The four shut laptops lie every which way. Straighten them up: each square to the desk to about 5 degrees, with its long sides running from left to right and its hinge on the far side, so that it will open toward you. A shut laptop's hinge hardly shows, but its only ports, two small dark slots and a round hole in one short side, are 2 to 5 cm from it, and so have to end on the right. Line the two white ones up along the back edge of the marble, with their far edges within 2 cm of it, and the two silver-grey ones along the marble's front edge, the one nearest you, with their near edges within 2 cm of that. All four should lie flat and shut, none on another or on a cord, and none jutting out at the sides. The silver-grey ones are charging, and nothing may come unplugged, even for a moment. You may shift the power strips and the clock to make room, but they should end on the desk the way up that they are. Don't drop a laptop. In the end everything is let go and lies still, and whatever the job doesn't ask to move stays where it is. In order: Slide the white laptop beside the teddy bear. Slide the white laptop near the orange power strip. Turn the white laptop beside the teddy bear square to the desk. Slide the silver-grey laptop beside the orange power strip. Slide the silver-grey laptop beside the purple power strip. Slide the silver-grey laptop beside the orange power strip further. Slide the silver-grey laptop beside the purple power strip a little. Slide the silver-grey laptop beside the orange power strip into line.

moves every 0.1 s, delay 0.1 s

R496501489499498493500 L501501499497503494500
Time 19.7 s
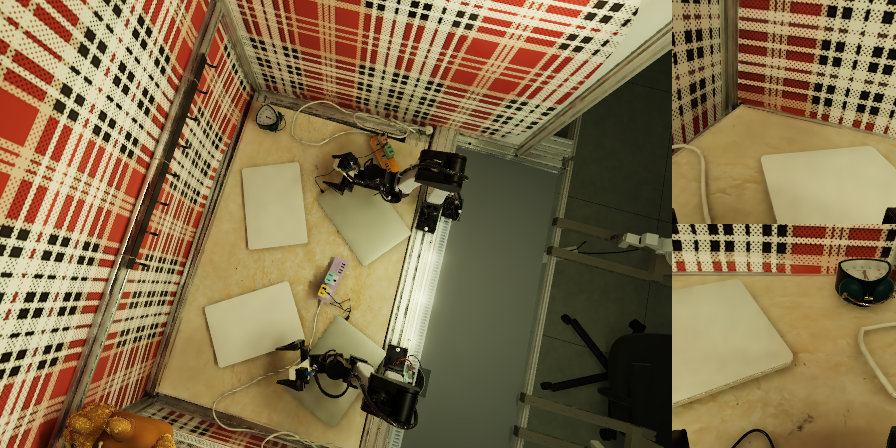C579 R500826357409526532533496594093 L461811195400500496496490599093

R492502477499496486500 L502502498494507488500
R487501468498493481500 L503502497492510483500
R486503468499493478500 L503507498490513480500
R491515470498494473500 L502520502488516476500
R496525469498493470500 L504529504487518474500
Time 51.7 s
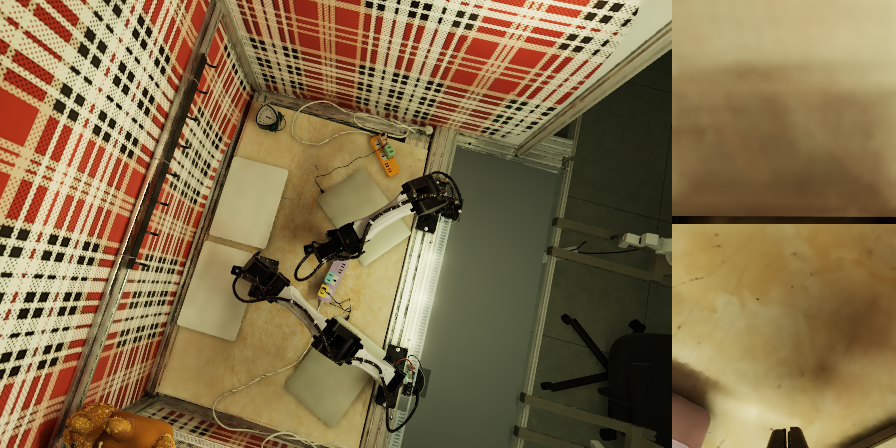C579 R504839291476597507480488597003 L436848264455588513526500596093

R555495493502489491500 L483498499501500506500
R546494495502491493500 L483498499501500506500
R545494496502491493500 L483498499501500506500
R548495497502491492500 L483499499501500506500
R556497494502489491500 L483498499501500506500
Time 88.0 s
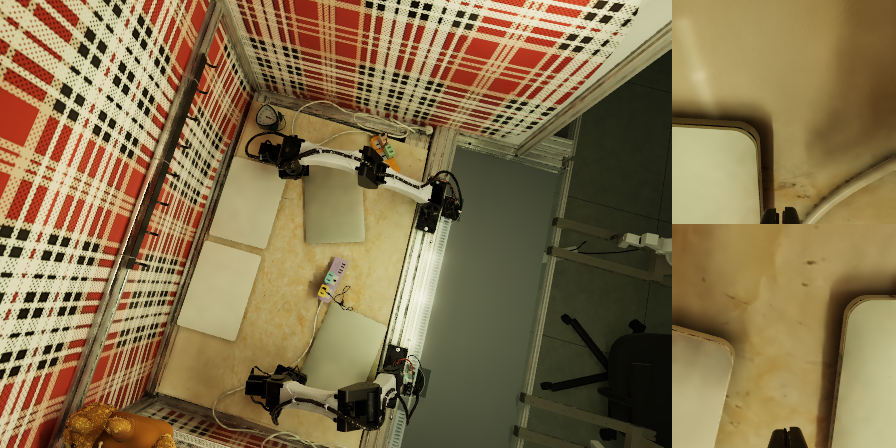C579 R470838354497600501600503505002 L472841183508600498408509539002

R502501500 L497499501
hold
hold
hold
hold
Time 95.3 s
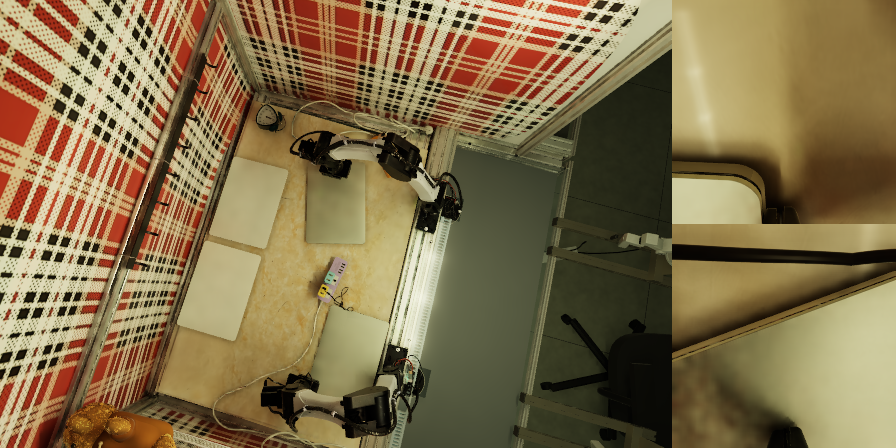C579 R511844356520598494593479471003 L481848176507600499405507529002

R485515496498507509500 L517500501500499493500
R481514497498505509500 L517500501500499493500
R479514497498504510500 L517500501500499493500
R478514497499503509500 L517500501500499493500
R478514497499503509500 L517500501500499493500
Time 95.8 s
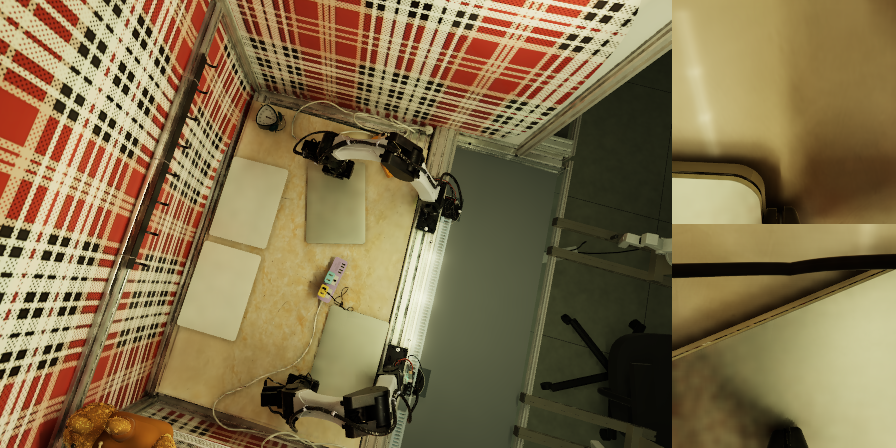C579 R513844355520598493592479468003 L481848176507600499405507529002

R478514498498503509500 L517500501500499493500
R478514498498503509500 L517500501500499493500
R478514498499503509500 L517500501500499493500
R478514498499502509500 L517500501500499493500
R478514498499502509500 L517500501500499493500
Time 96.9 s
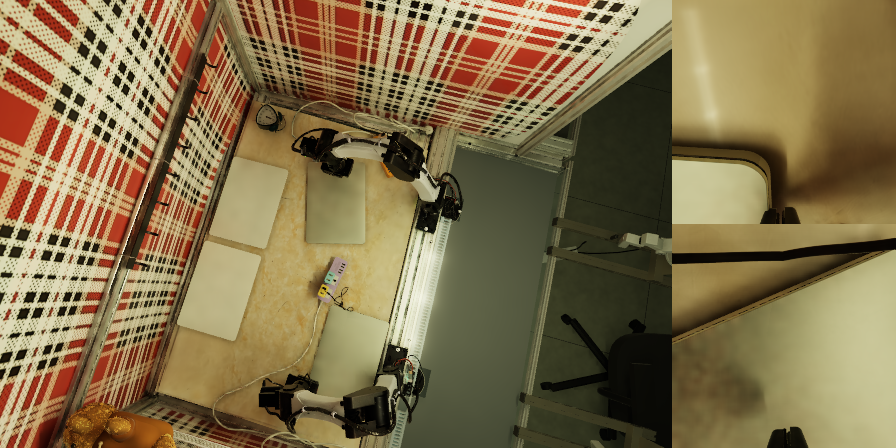C579 R509836356517598494593482467003 L482844175512599498405512528002

R444497496500489511500 L475466507501499507540
R445507494500487509500 L475459508501500509540
R446509496500488509500 L475460508501500510540
R442510497501487511500 L476456508502500511540
R442511498502486511500 L477453508502500511540
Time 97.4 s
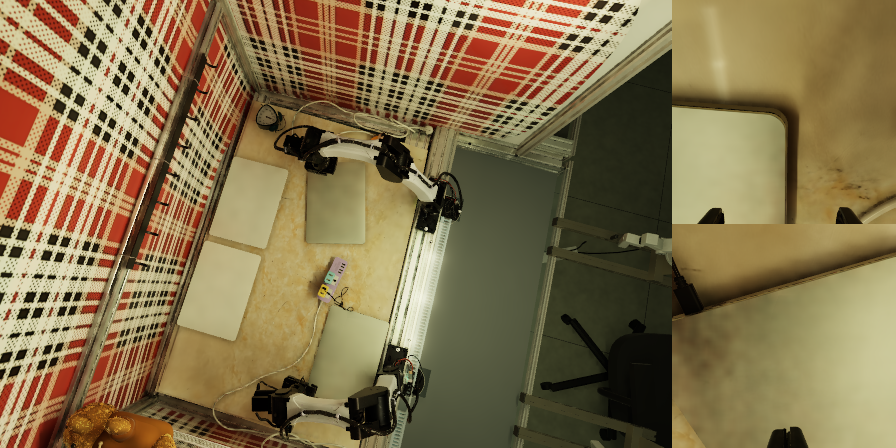C579 R495834356512599496597487478003 L482833175516599498405516528071

R444512498502487511500 L476455508502500512522
R448514497502487510500 L477467509502500512507
R454515497502489509500 L479480509502500512500
R457514498502490509500 L478489509502500511500
R460513498502491509500 L474491509502500513500
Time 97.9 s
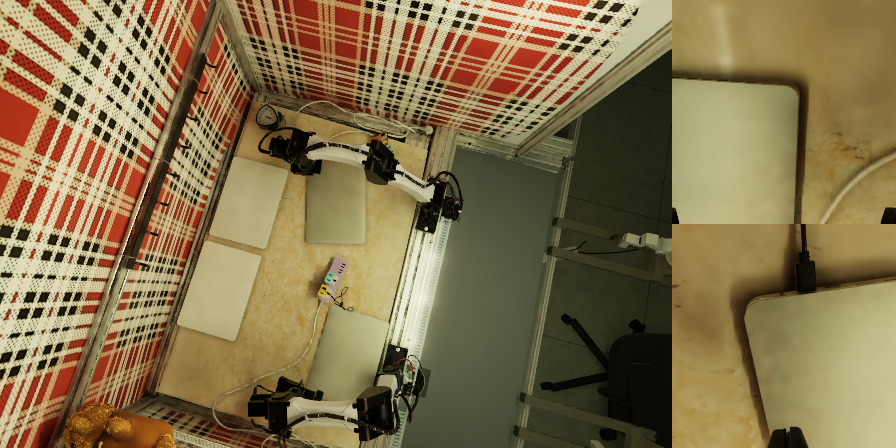C579 R482836356508600499599492490003 L483824175518598498406518528092

R463512498501492509500 L472491508502500514500
R466511497501493509500 L471492508502500514500
R469511497501494508500 L472492508502500514500
R476511496500495507500 L476494506502500512500
R480511496500496506500 L483497504501500509500
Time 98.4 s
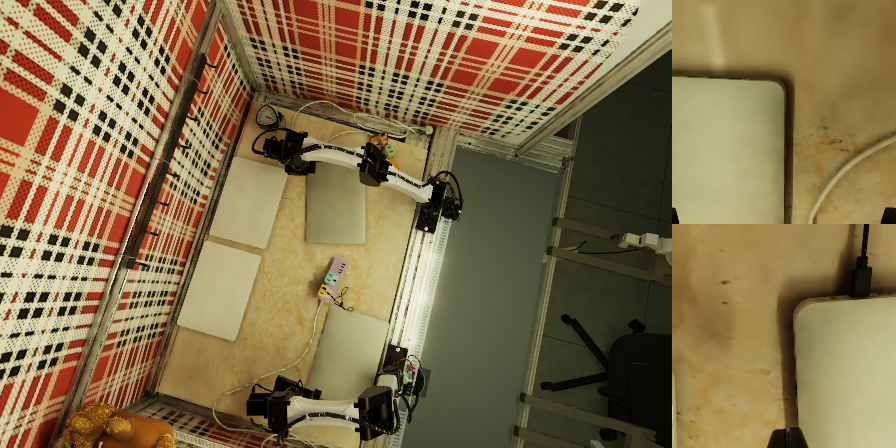C579 R478837357507600500600493496003 L479822177511599498405511528092

R485511496500497505500 L488500502501500506500
R486511496500497504500 L493501501
R484509497500498506500 L497501500
R480506497500498508500
R478506497500498508500
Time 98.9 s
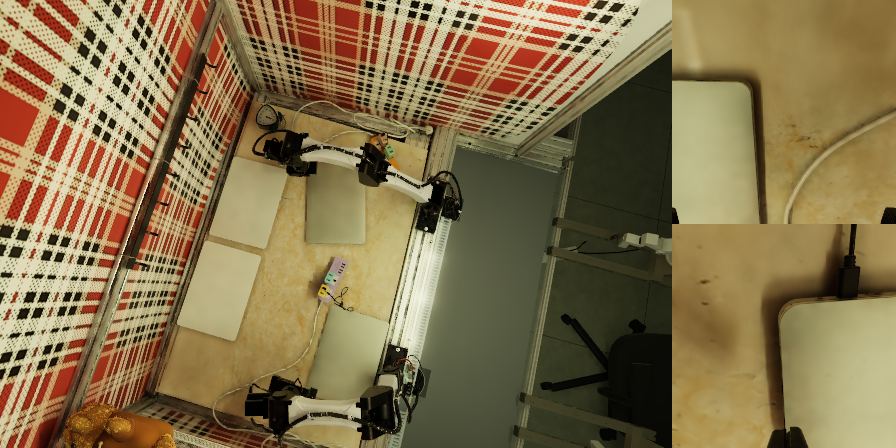C579 R481839356512599499599488496003 L475821177505600499404505528092

R476503498501498510500 L502501500
R475503498501498510500 L502501500
R474504498501498510500 L502501500
R475503498501498510500 L502501500
R477504499500498509500 L502501500
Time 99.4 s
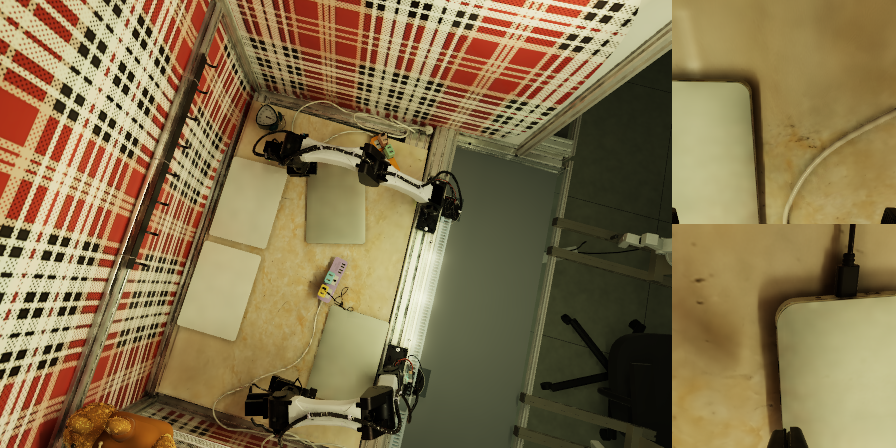C579 R479838356509600500600491497003 L475821177505600499404505528092

R482506500500499507500 L502501500
R488506501499500505500 L502501500
R493506500 L502501500
R497504500 L502501499
R501504500 L502501500
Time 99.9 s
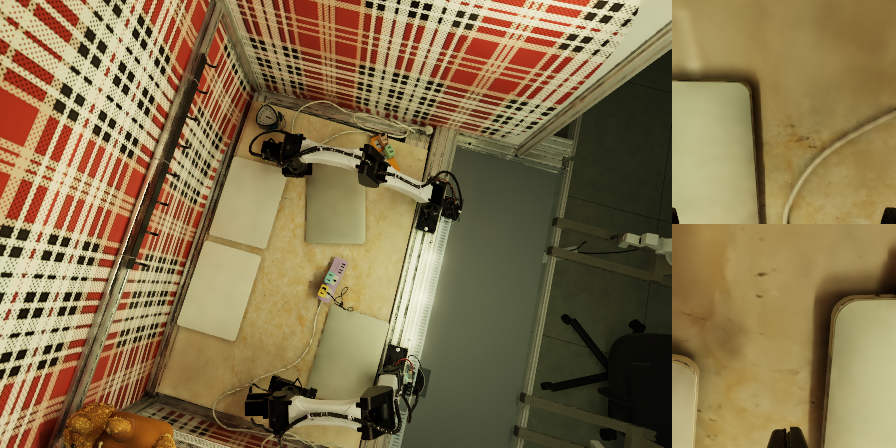C579 R474839356502600500600498498003 L475821177505600499404505528092

R503503500 L502501500
R504502500 L502500500
R504501500
R503501500
R501498500
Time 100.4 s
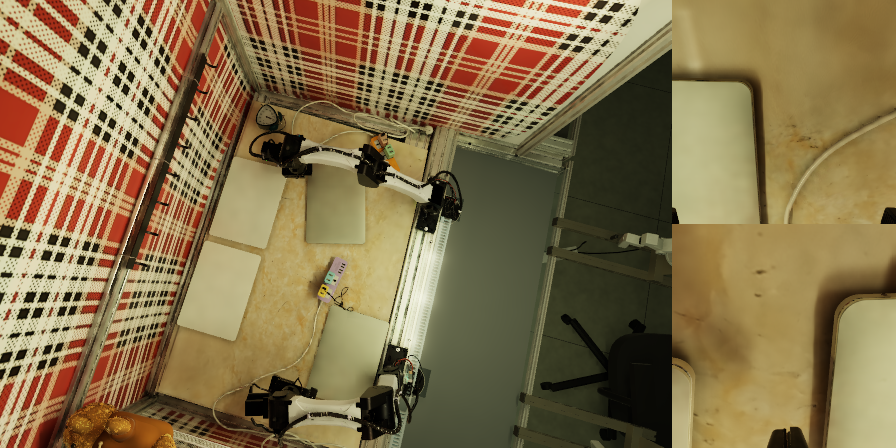C579 R475840355503600499600497498003 L475821177505600499404505528092

R500497500
R500497500
R501505501
R502512501501500499500
R503516500
R499511501
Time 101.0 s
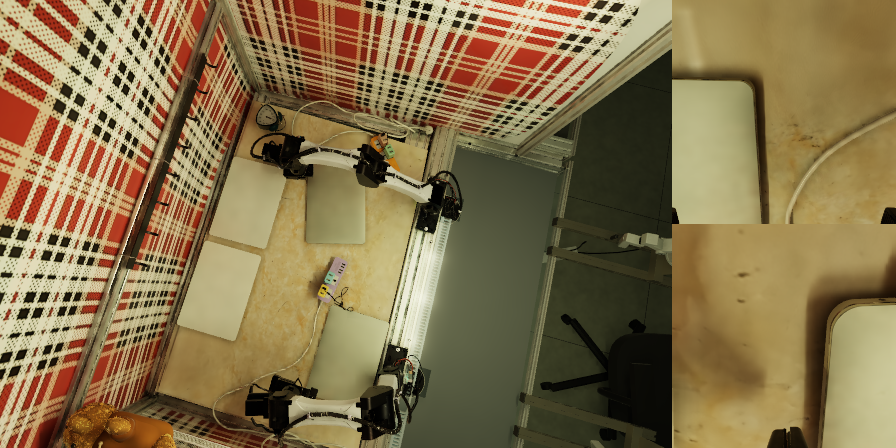C579 R476845355507600499600493498003 L476821177506600499404506528092

R498507503502500503500
R497502503502500505500
R499497503502500505500
R502498503502500504500
R504497502501500503500
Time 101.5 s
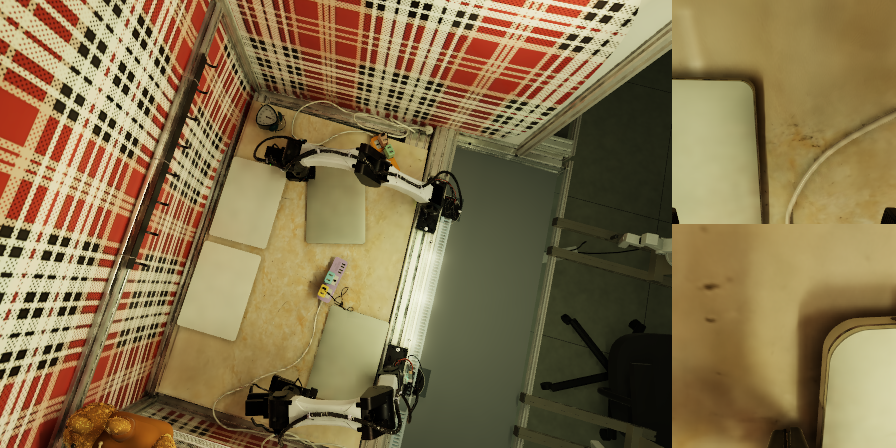C579 R477848355505600499600495498003 L476821177506600499404506528092

R507497502
R507497502
R510497502
R512497502
R514497502
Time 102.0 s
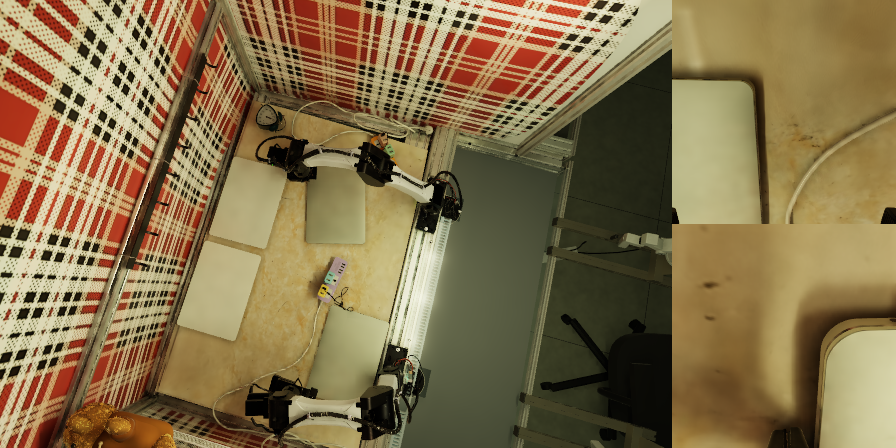C579 R478849355502600500600498499003 L476821177506600499404506528092

R512497502
R510497502
R510497501
R510497502
R510497502500500497500
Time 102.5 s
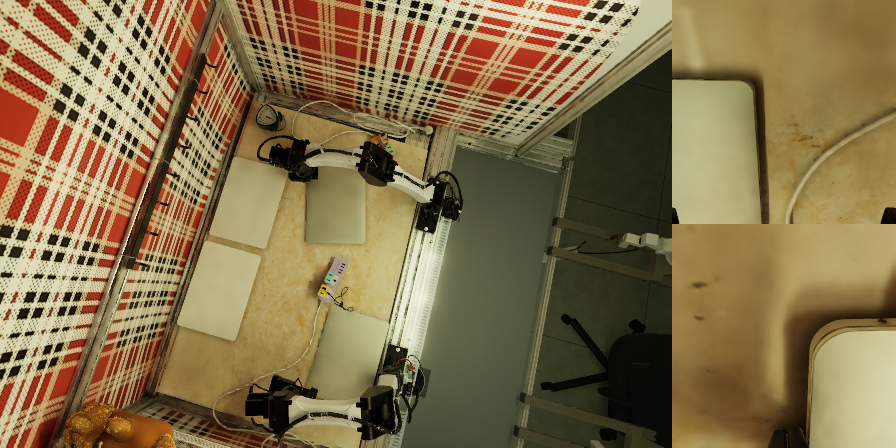C579 R478849355501600500600499499003 L476821177506600499404506528092

R510497501500500497500
R510497501500500497500
R510497501501500496500
R510497501501501496500
R510497501500501496500
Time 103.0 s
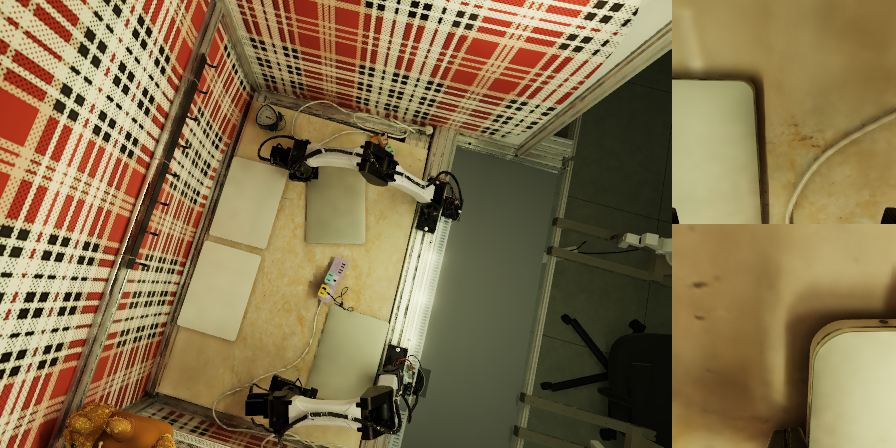C579 R479849355500600499600500499003 L476821177506600499404506528092

R509497501500501496500
R515502499499501491500
R520506497498501487500
R525505498498503486500
R526508498498505487500
R529510498498507489500
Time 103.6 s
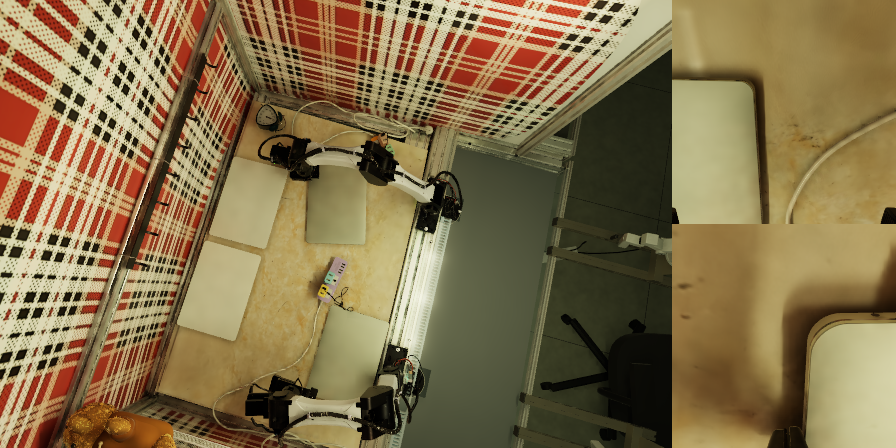C579 R480847355503600499600497498003 L476821177506600499404506528092

R532510499498508489500
R535509499498508489500
R534506498499508490500
R532505497499508491500
R531505497499509492500
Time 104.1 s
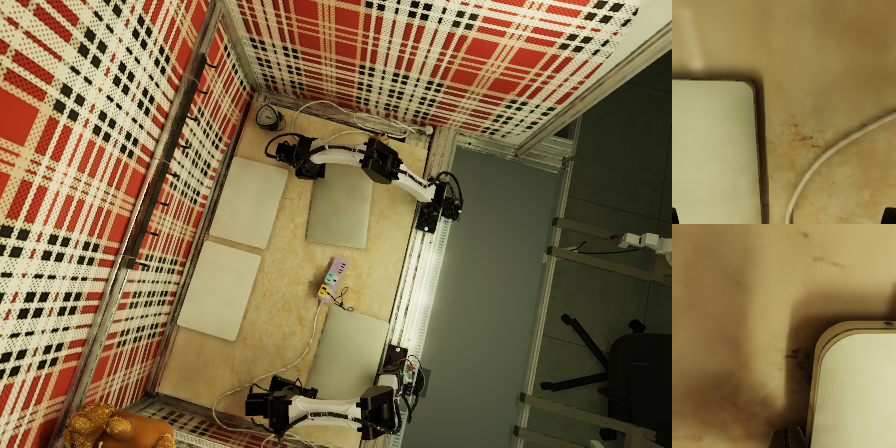C579 R487848356506600497599493490002 L476821177506600499404506528092

R524505497499507493500
R522505496499506493500
R520505496499506493500
R522505496499506493500
R523505496499506493500
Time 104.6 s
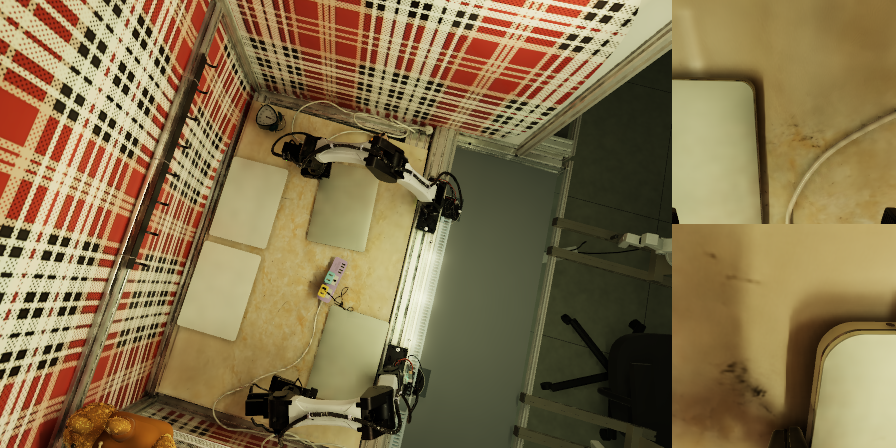C579 R492848356506600496598493484002 L476821177506600499404506528092

R524505496499506493500
R523505495499506493500
R521505495499505493500
R517505495499503493500
R515505495499502493500
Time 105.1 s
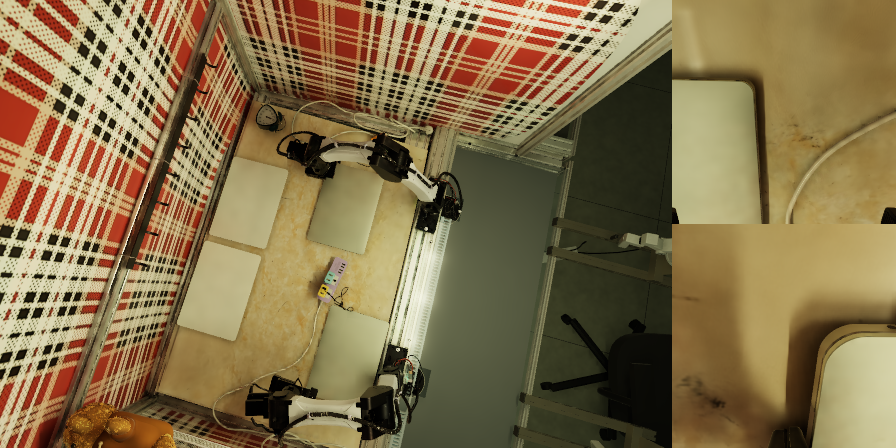C579 R495848357506600496597493479002 L476821177506600499404506528092

R514505495499502493500
R514505495499502493500
R514505495499502493500
R514505495499502493500
R514505495499501493500
R514505495499501493500
R503501497500503498500
R493498499502505502500
R483494500503506507500
R473491502505507512500
R468490488504505512500
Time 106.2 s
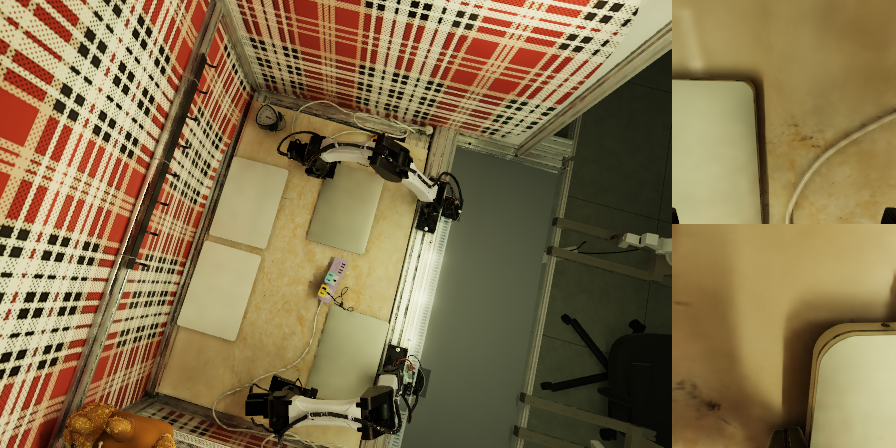C579 R495848357507600496597493475002 L476821177506600499404506528092

R464490474504504512500
R464490473503502512500
R462490467502502512500
R462490465502503512500
R463490468501503511500
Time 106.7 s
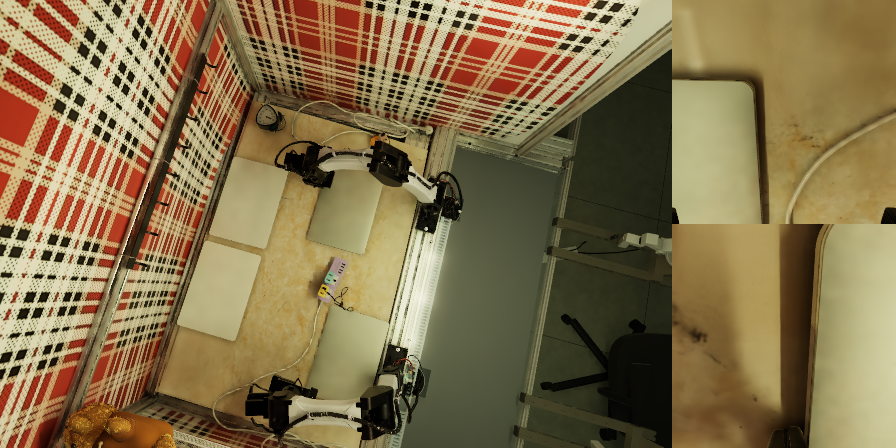C579 R492848347506600498596494474002 L476821177506600499404506528092

R463492465501503511500
R466495466500503510500
R471498475500503509500
R482502482499503505500
R490505488499503502500
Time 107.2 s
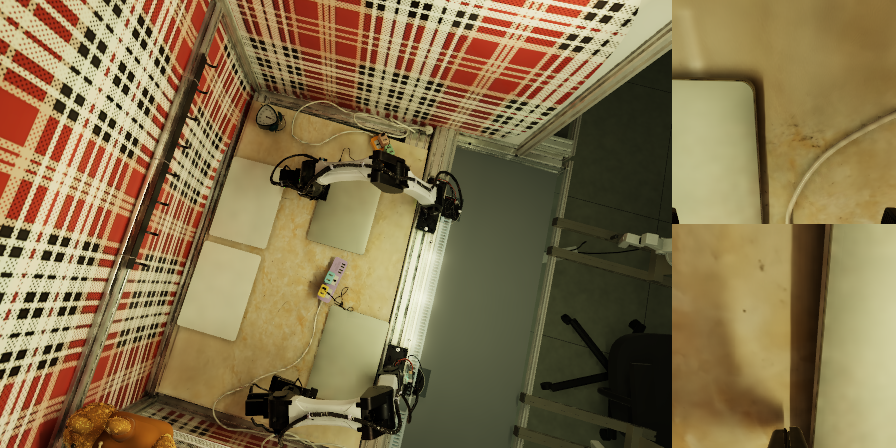C579 R489846336504600498596496474002 L476821177506600499404506528092

R495507490498503501500
R495508490498502501500
R489506491499501503500
R486504492499501505500
R483503493499501506500
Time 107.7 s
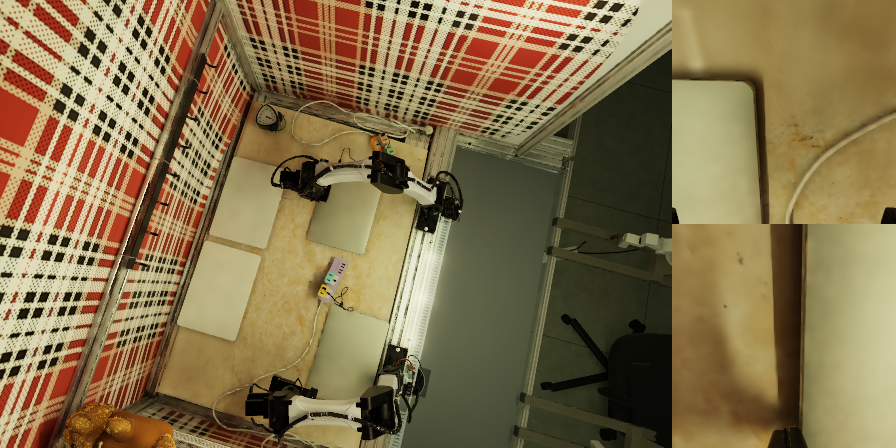C579 R490846336505600498596495472002 L476821177506600499404506528092

R481502493499501507500
R478502494500501509500
R475501494500501510500
R475501494500501510500
R475500494500501510500
R475500494500501510500
R475500494500501510500
R478500495500501509500
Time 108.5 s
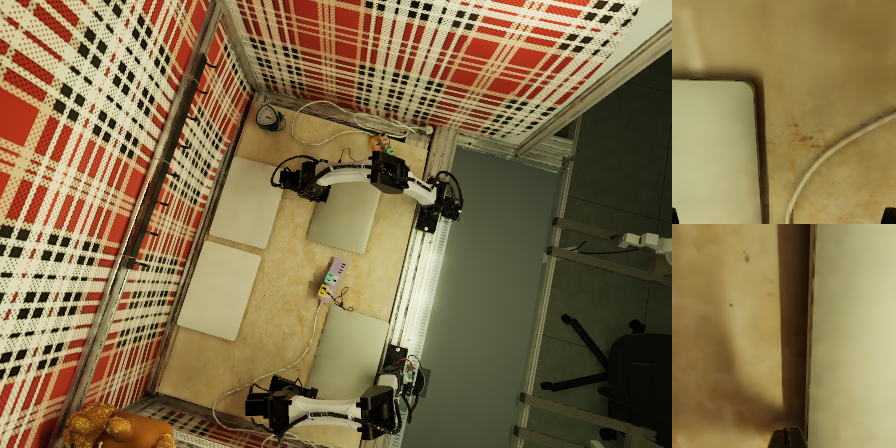C579 R488846336503600498596497472002 L476821177506600499404506528092

R481500496499501507500
R486500498499501505500
R490500499499500503500
R495501499
R499503500
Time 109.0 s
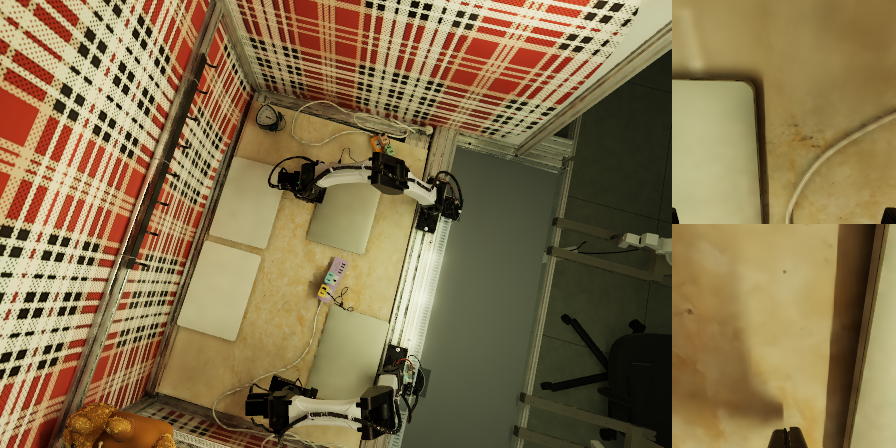C579 R483846335496600498596504471002 L476821177506600499404506528092

R502503500
R502502500
hold
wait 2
R507501503500500495500
R512502505501499491500
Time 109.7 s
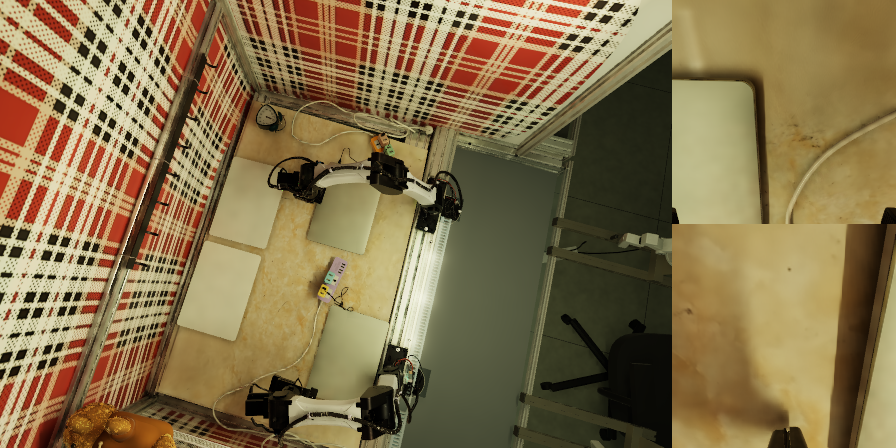C579 R483846335496600498596503471002 L476821177506600499404506528092

R516503506501499489500
R520504504501498491500
R521503503501499493500
R519502502501499495500
R519500502501499496500
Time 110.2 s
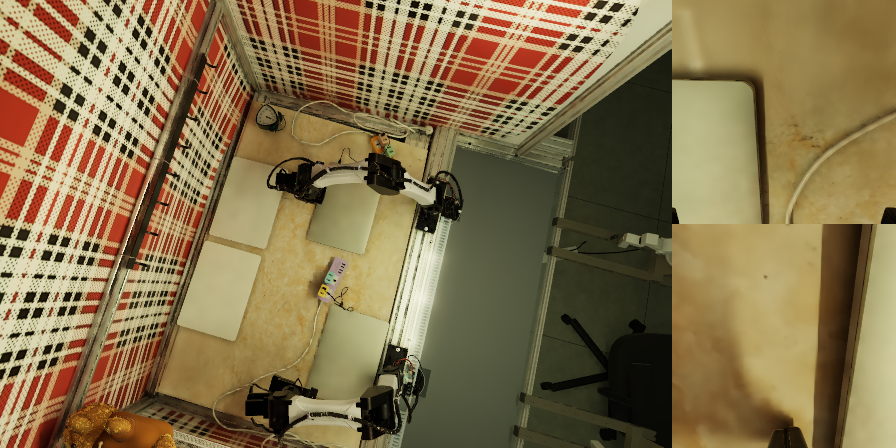C579 R486848335504600497596495472002 L476821177506600499404506528092

R517497501
R519496501
R517496501
R514496502
R511496503
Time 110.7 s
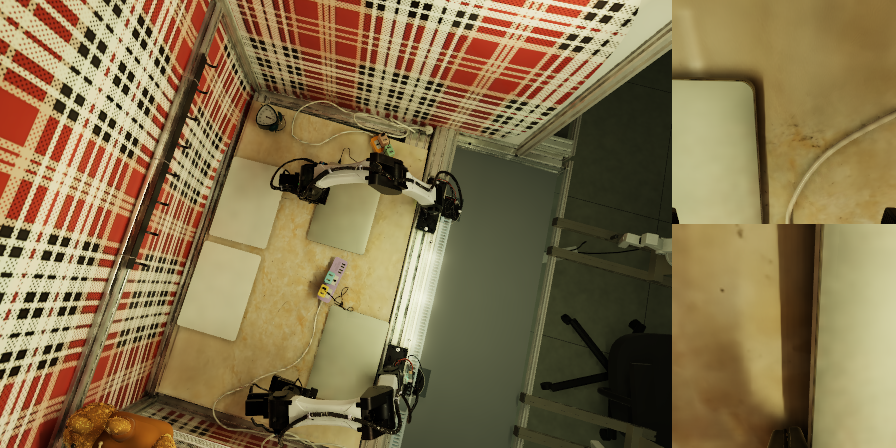C579 R489848334504600497596495472003 L476821177506600499404506528092

R511496503
R511496503
R511496503
R510496502
R510497502
R510497501501500497500
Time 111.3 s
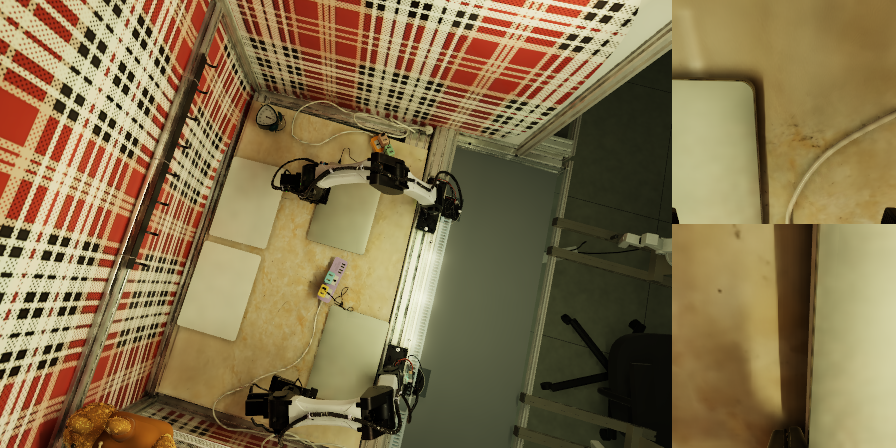C579 R489848334503600497596497473003 L476821177506600499404506528092

R509497501501500497500
R509497501501500496500
R509498500500500496500
R508499500500500496500
R508499499500500496500
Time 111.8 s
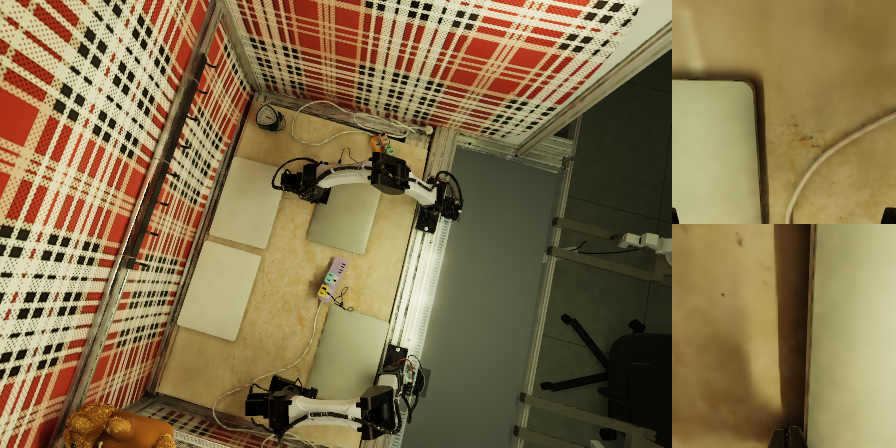C579 R489848335502600498596497473003 L476821177506600499404506528092

R508499499500500496500
R517504496498500491500
R525508492496499486500
R531508491496499486500
R534508490496499487500
R537509489496500488500
R540509487496500488500
R539508486496500489500
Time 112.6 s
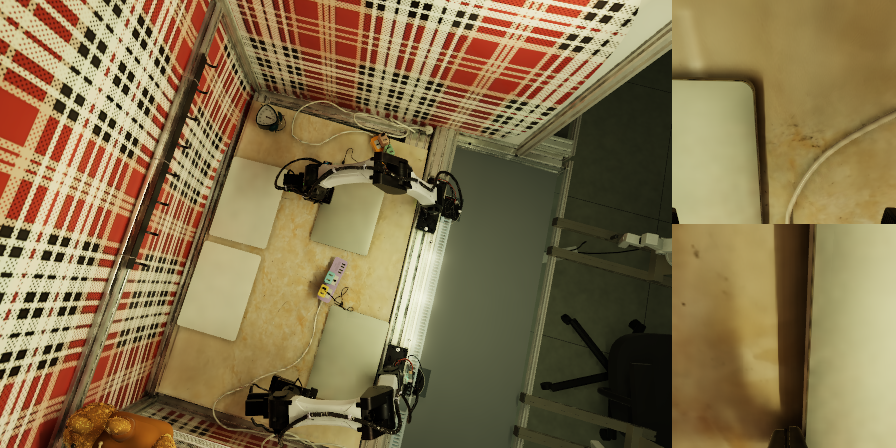C579 R495848335507600498596493473002 L476821177506600499404506528092

R535507486496499491500
R532506485496499492500
R530506485496499493500
R528506484496499494500
R527506484496499495500
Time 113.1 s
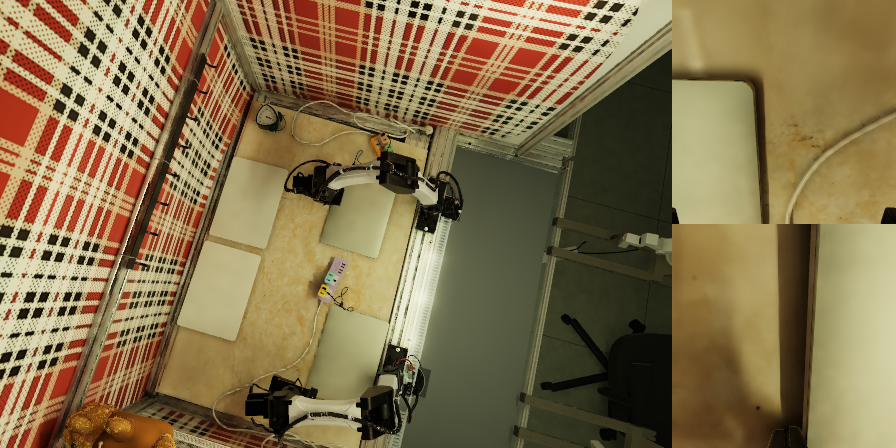C579 R504848333511599498596489473002 L476821177506600499404506528092

R526505484496500495500
R526506484496500495500
R526506485496500495500
R526506485496500495500
R521506486496500495500
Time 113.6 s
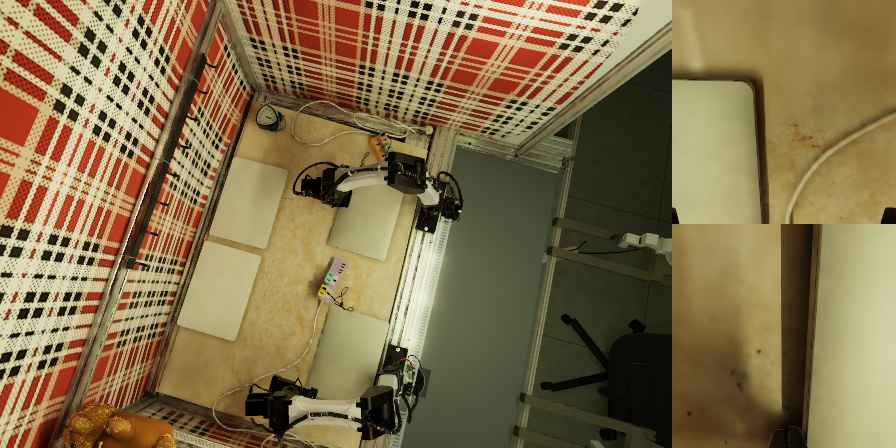C579 R511848331510599499596490473002 L476821177506600499404506528092

R520506486496500495500
R519506486496500495500
R521506486496500495500
R520506486496500494500
R520507486495500494500
